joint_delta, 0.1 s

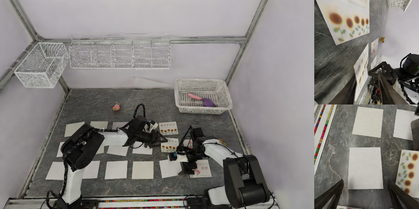R joints 9 82 37 -44 -34 -89, 183 -177 33, -8 56 -82, 99 14 0, 91. L joints -40 120 66 13 43 -60, 298 -102 50, -4 -88 -48, 1 -48 88, 46. Camera -109 -56 883, 63 -2 -78, -2 -100 1

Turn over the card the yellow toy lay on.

R499506497507501498501 L506494495500504504501
